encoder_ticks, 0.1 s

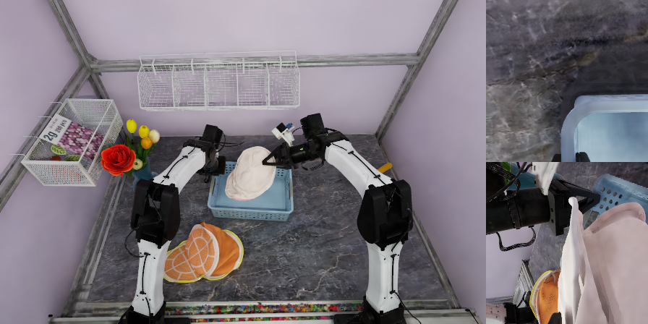R joints 16 122 109 -45 -58 15, 446 -34 208, 6 89 -46, 34 -45 -83, 11. L joints -18 128 110 -48 -5 -12, 512 154 85, 39 -5 -92, -9 -100 2, 10. Camera -101 49 892, 63 0 -78, -2 -100 -1
2225,3433,3283,1535,1388,2214,11,1844,3510,3301,1500,1992,1913,10

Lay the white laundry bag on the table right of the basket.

2207,3298,3132,1568,1394,2228,0,1840,3508,3301,1494,1980,1914,27
